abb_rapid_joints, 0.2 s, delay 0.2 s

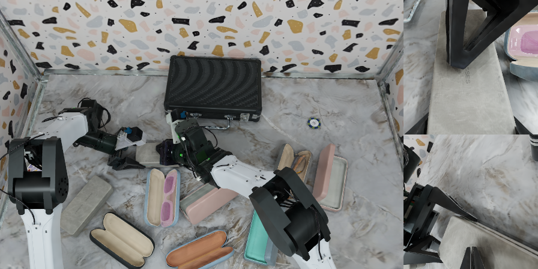R joints 40 136 91 9 -16 36, 443 128 52, 42 71 -56, 39 -70 -60, 0. L joints 1 142 101 -57 54 97, 436 182 15, -4 -81 -58, -100 3 3, 67. Camera -12 -9 933, 50 2 -87, 3 -100 0
T_ROB_R: MoveAbsJ [39.5,135.9,91.5,8.6,-16.1,35.8], vmax, fine, tool0;
T_ROB_R: g_MoveTo 0.0;
T_ROB_L: MoveAbsJ [0.7,141.7,101.4,-56.7,54.0,96.7], vmax, fine, tool0;
T_ROB_L: g_MoveTo 67.0;

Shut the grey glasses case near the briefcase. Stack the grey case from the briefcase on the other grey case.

T_ROB_R: MoveAbsJ [37.6,121.0,88.9,-3.2,-18.0,33.9], vmax, fine, tool0;
T_ROB_L: MoveAbsJ [1.0,137.8,104.3,-64.2,54.5,96.2], vmax, fine, tool0;
T_ROB_L: g_MoveTo 26.3;
